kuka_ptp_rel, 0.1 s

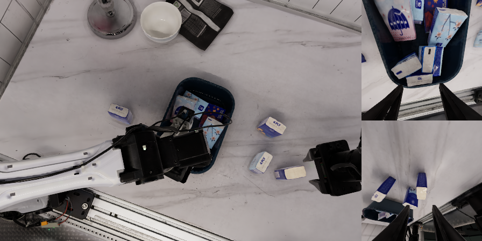R joints 0 94 77 -78 -10 60, 266 -273 127, -10 17 -98, -86 -50 0, 42. L joints -56 93 68 -55 -3 -50, 191 37 97, 15 -12 -98, -12 -99 11, 70. Camera 145 0 751, 20 7 -98, 34 -94 0

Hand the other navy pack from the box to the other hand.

R: GRIP(42.3)
L: PTP_REL {A1 0.13, A2 0.40, A3 -0.61, A4 1.15, A5 0.00, A6 0.09}
L: GRIP(71.2)
